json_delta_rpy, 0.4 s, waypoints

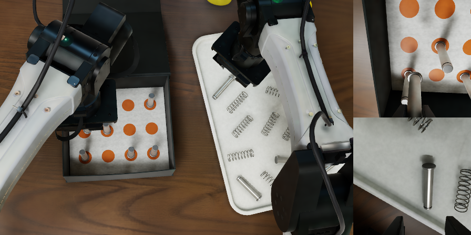R 449 -187 86, 3 3 -100, -66 -75 -4, 29. L 334 72 138, -6 2 -100, 8 -100 -2, 10. Camera 158 1 872, 24 -10 -96, 0 -99 11

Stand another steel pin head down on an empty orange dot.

{"right": {"position": {"x": -5.5, "y": -4.5, "z": -21.2}, "rotation": {"roll": -2.0, "pitch": 2.8, "yaw": 0.7}}, "left": {"position": {"x": 2.7, "y": 4.7, "z": 10.3}, "rotation": {"roll": -0.8, "pitch": -1.9, "yaw": 0.0}, "grip": 0.00}}
